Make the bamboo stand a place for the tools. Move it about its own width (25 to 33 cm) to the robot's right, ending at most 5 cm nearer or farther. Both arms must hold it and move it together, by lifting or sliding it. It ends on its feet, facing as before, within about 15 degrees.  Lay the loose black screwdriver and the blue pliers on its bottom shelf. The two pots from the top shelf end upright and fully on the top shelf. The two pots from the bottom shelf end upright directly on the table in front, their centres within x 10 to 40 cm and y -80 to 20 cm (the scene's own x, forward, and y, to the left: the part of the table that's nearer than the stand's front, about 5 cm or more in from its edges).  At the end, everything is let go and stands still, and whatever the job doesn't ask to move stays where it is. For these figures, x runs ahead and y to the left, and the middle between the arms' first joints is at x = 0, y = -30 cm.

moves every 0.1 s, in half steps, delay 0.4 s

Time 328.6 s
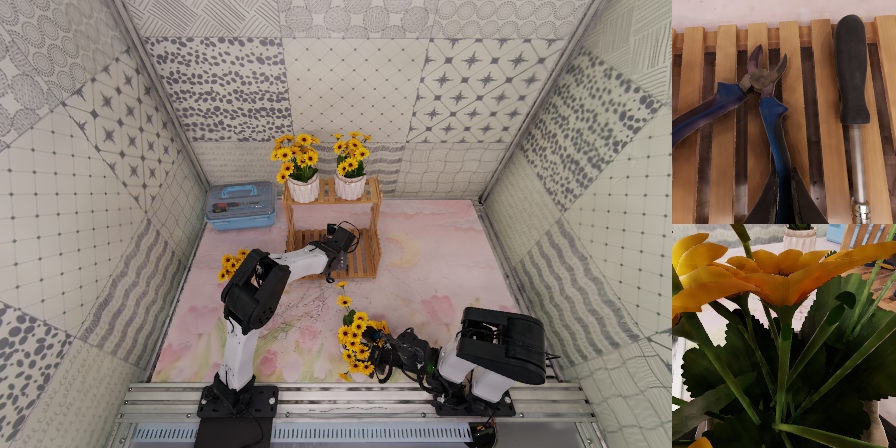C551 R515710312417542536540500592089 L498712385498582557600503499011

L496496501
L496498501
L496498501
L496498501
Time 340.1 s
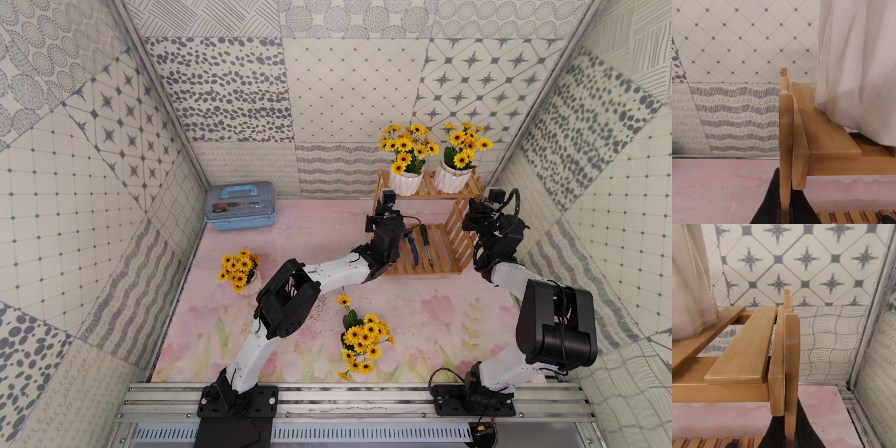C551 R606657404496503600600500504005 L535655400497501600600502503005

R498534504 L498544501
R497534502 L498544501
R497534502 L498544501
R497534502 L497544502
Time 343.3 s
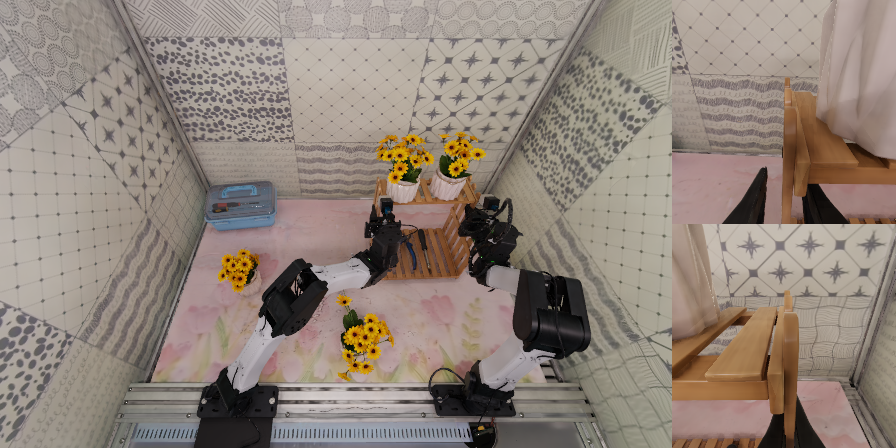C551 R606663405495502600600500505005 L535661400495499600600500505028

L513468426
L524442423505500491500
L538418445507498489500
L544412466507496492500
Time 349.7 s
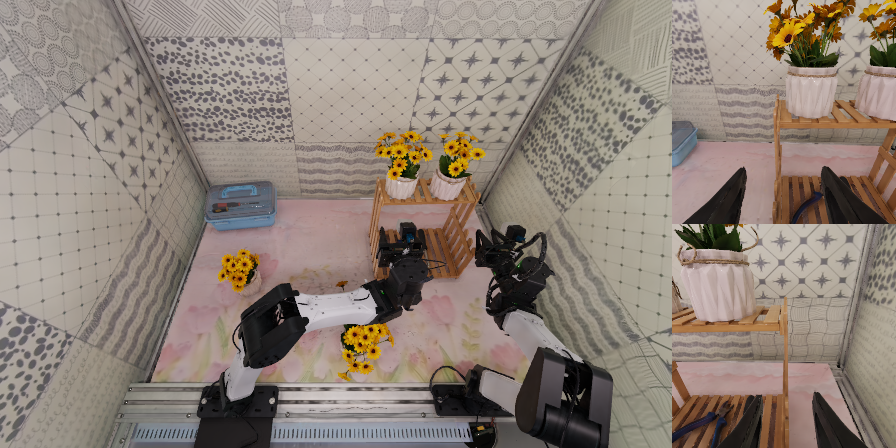C551 R607657375494502600600501506040 L540645366495500600600501505060

L501504502
L501506502
L501504502
L501504502
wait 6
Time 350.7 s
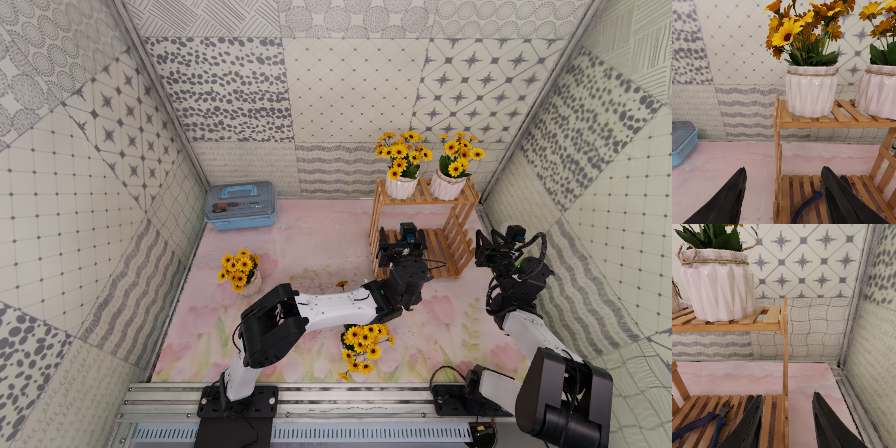C551 R607657375494502600600501506040 L540645366495500600600502505060

done
